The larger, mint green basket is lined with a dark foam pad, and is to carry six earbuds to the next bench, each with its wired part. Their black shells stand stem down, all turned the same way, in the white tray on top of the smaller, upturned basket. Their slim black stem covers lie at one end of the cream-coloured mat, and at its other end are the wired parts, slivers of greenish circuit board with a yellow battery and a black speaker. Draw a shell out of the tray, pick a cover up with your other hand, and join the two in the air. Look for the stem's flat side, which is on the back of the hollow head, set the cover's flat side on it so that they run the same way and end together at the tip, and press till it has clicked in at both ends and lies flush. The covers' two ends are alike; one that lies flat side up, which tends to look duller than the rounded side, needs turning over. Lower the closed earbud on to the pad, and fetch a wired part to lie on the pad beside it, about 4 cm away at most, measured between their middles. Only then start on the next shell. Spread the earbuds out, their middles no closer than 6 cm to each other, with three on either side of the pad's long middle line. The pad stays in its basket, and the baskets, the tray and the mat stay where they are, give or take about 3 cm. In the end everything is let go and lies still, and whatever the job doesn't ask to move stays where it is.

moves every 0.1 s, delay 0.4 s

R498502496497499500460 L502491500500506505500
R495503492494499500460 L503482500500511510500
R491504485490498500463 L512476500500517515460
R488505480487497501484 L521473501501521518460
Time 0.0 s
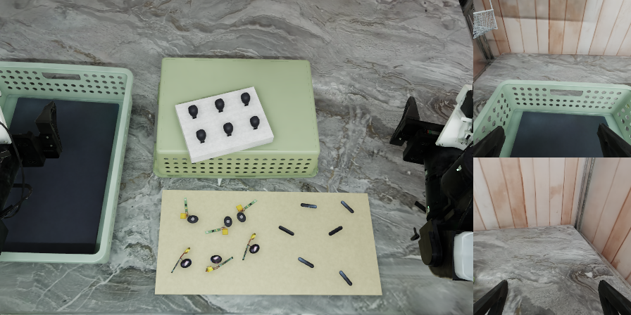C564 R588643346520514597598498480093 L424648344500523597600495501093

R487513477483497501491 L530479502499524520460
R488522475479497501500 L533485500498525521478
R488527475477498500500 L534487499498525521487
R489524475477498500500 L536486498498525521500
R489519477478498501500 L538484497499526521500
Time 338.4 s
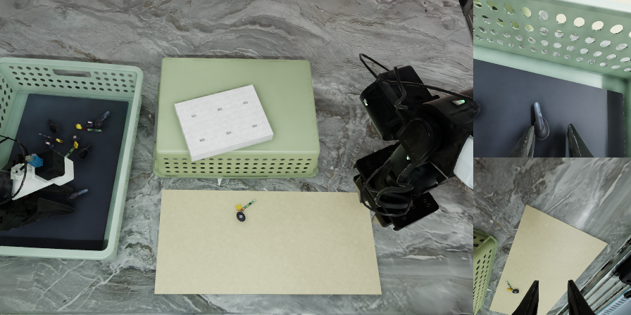C564 R557652303499600499543500410030 L442670312571569512519497402033

L524475491507524516500
L523476494508523516500
L523477496509522516500
L525480497510522517500
L526482498510522517500
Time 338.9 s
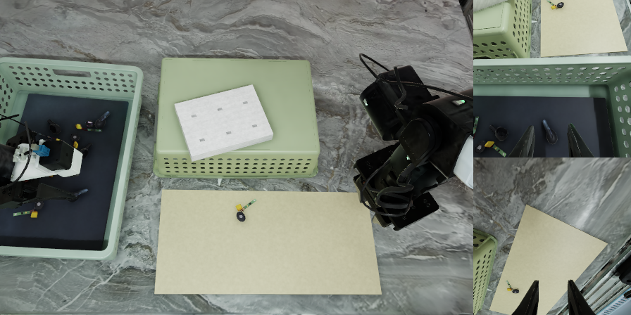C564 R557652303499600499543500410030 L450655312567574501492510401033

L527486499511522517500
L527488501512521516500
L528495501511520516500
L530500502510520516500
L532506504511519516500
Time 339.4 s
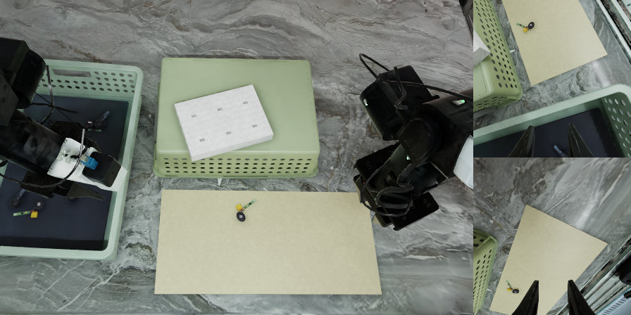C564 R557652303499600499543500410030 L462648309556582491462515409033

L533508506512519515500
L533511507513518514500
L534513509513518513500
L534516510514518513500
L534518512515519512500
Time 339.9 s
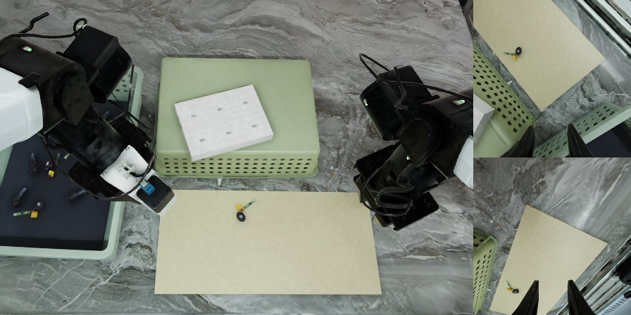C564 R557652303499600499543500410030 L478647306540590484435516426033

L534520513516519511500
L534521514516519510500
L535522514516519510500
L534521514516519509500
L525513514514514507500
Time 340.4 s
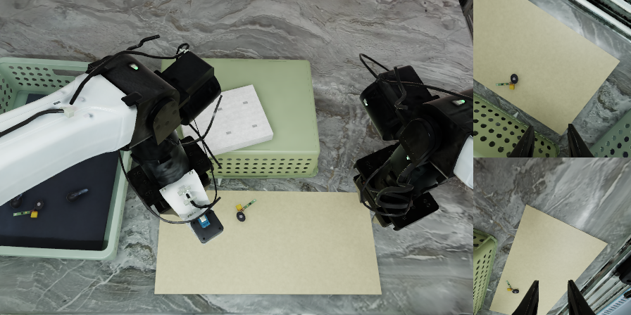C564 R557652303499600499543500410030 L492655303523596482415510447033

L521510514513512506500
L519508514513511505500
L520509513512511505500
L518509510511511505500
L513505511510507504500
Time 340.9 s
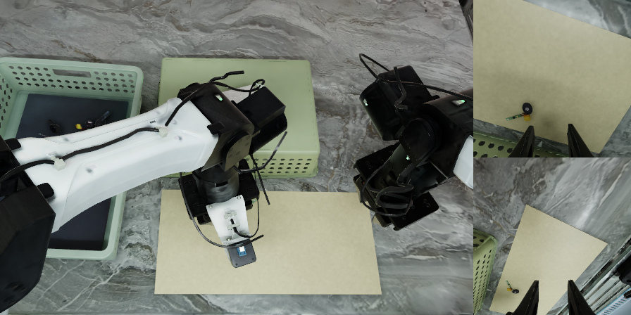C564 R557652303499600499543500410030 L504665303508599487404504471033

L509504511509505503500
L506504511509504502500
L507506511508504502500
L508507510508504502500
L507508510508504502500
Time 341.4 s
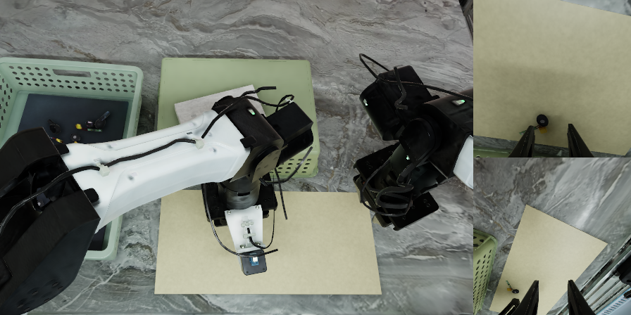C564 R557652303499600499543500410030 L509669303503600491402501481033

L508508510508504502500
L508505510508504502500
L507503510508503502500
L506500510508502501500
L507498511508501500500
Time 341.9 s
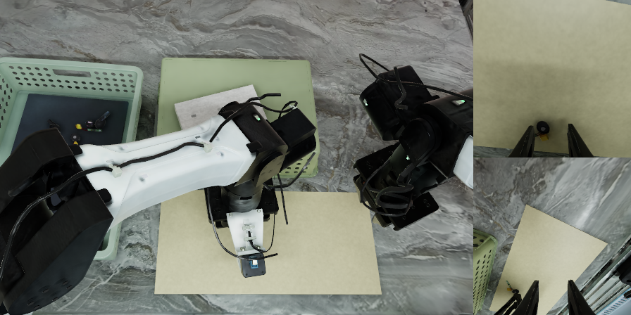C564 R557652303499600499543500410030 L509672303501600492401500484033

L507497511508501500500
L506497510507501500500
L505497509506501500500
L504498506504501500500
L501500504
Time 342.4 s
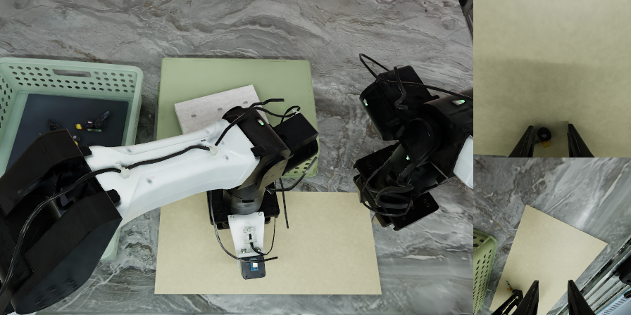C564 R557652303499600499543500410030 L510674303500600493401499486033

hold
hold
hold
hold
hold
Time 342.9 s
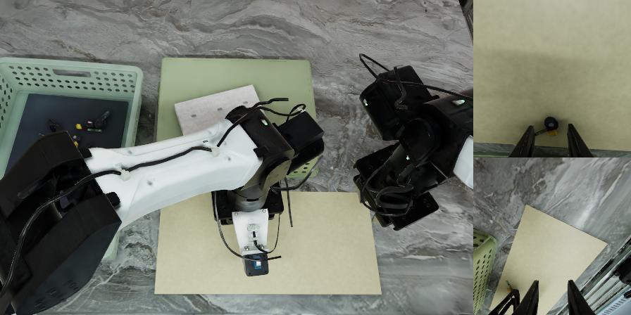C564 R557652303499600499543500410030 L511673306500600499401500487033

hold
L499503497
L498507496
L498510496
L497514495
L496512495
L496510495
L496507495
L496506495
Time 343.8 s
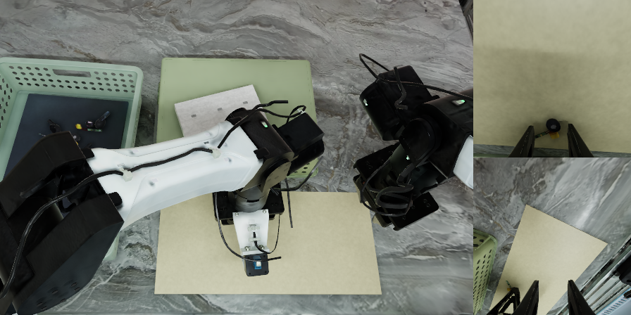C564 R557652303499600499543500410030 L512674306501600500401501488033

L495506495499499502475
L495505496499499501475
L496504497499499501487
L497504497
L497503497
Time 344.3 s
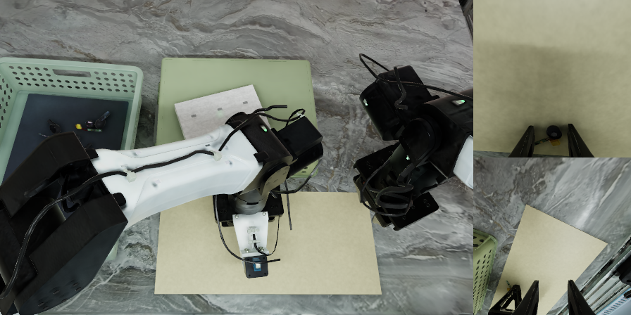C564 R557652303499600499543500410030 L512675306501600500401501488027

L497503497
L496493497499492501505
L496482497499486501500
L491471498498478501500
L488459501499474500500
L487448505500471499500
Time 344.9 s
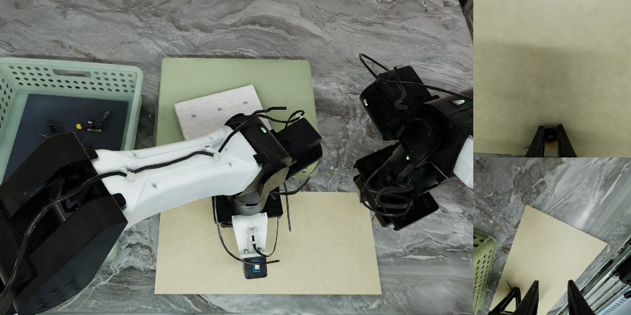C564 R557652303499600499543500410030 L511676306501600500401501487013

L487439508502469497500
L485437510502468496500
L482440509502467497500
L480443507501467498500
L480444506501468498500
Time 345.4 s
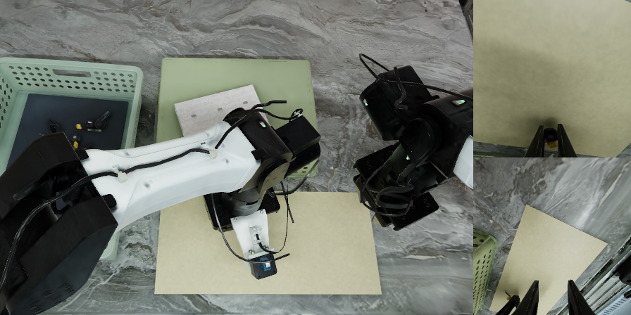C564 R557652303499600499543500410030 L508670304496600498406496466013

L477445506501468498500
L475445507501468498500
L471448508501467498500
L468451508502467498500
L464457508502468498500
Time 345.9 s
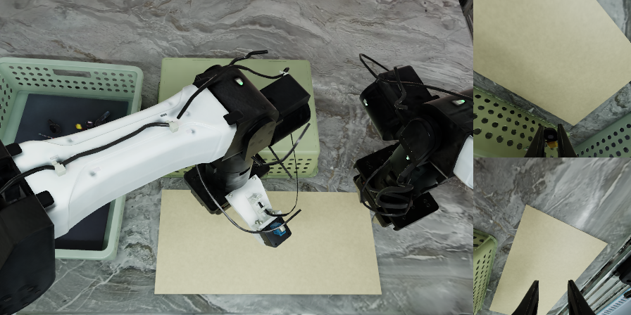C564 R557652303499600499543500410030 L503655307498600498425497434013

L462460508502468498500
L461466509502469497500
L459472510502469497500
L458479509502469498500
L458484507501470498500
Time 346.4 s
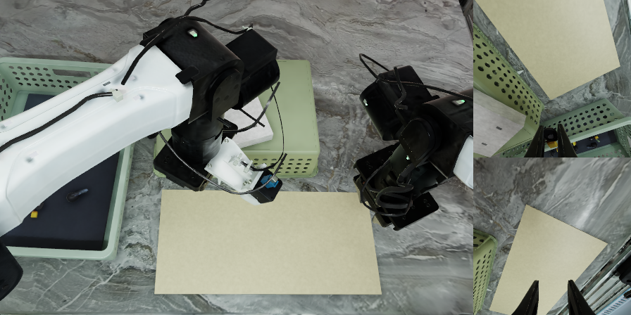C564 R557652303499600499543500410030 L492643311497600498454497411013

L462486506501470498500
L466487506502470498500
L469488507503470498500
L470489507503470498500
L470492508503469498500
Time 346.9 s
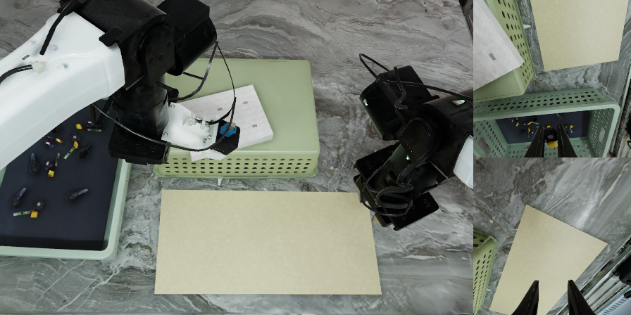C564 R557652303499600499543500410030 L475638317498600497493497400013

L471494509504469498500
L472498509505469498500
L474501510505469497500
L476504511506469497500
L479507512506469498500
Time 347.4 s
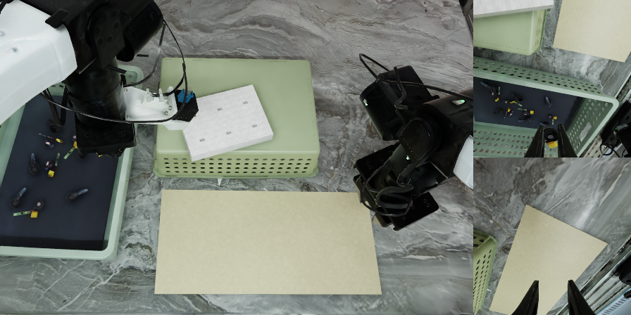C564 R557652303499600499543500410030 L464638319497600495526496403013

L483510511507469498500
L485512511507469498500
L487513511507469498500
L488514513508469498500
L491515513508468498500
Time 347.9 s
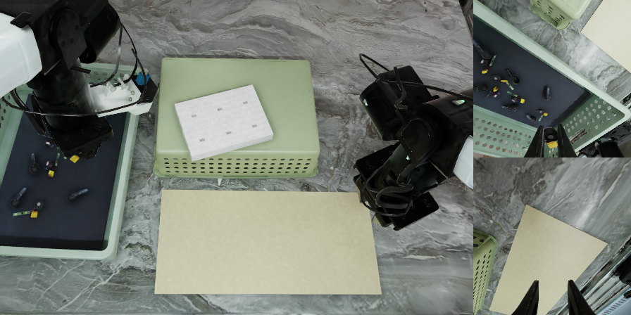C564 R557652303499600499543500410030 L453646321497600494561497421013

L492516513508468498500
L492517514508468498500
L492518514507468498500
L493520514506469499500
L495519513506472499500
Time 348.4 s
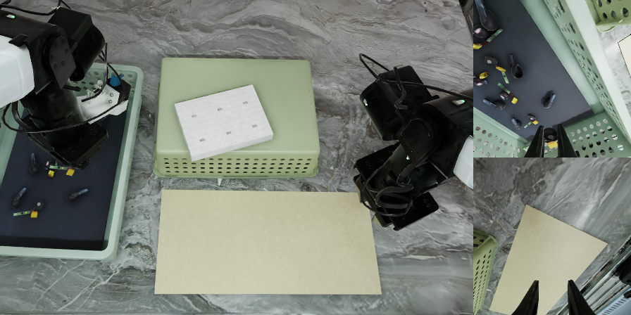C564 R557652303499600499543500410030 L448656322498600494585499447013

L497516512505479499500
L497509510504486499500
L498504511504491499500
L498502509504494499500
L498502506503495499500
